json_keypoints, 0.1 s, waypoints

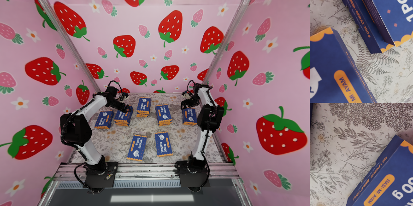R 426 -335 133, 7 27 -96, 39 -89 -22, 95. L 403 190 152, 24 -40 -88, -54 -81 22, 94. Camera -73 -51 800, 64 -1 -77, -1 -100 0
{"right": {"points": [417.7, -367.3, 248.0, 404.0, -283.4, 145.7, 448.5, -386.0, 120.0]}, "left": {"points": [374.7, 238.3, 258.3, 372.2, 143.9, 164.7, 434.3, 236.5, 139.5]}}

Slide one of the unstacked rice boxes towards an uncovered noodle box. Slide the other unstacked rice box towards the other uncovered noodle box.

{"right": {"points": [428.3, -396.7, 248.3, 443.7, -318.0, 142.0, 438.2, -431.1, 120.1]}, "left": {"points": [379.8, 298.0, 274.2, 400.6, 211.8, 175.0, 414.9, 322.8, 148.2]}}
